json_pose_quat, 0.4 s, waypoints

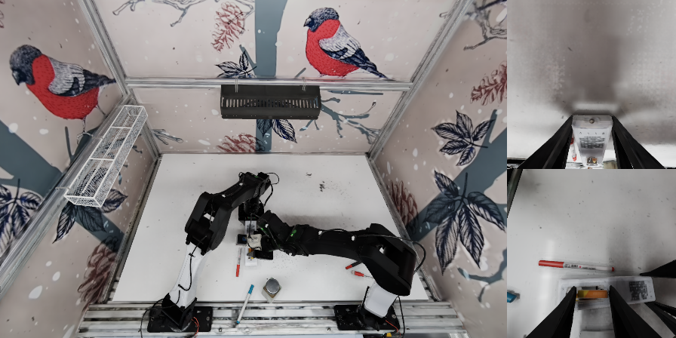R 216 79 53, 13 62 -78, 99 -1 16, 42. L 339 77 15, -14 2 -99, 1 -100 -2, 49. Camera -99 85 884, 64 -2 -76, -1 -100 2
{"right": {"position": [0.216, 0.079, 0.053], "rotation": [0.177, -0.652, -0.680, -0.285], "gripper": 0.042}, "left": {"position": [0.339, 0.077, 0.015], "rotation": [0.010, -0.998, -0.004, 0.069], "gripper": 0.049}}

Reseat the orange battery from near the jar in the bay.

{"right": {"position": [0.215, 0.081, 0.042], "rotation": [0.180, -0.645, -0.686, -0.285], "gripper": 0.036}, "left": {"position": [0.348, 0.067, 0.008], "rotation": [-0.008, -0.999, 0.005, 0.047], "gripper": 0.006}}
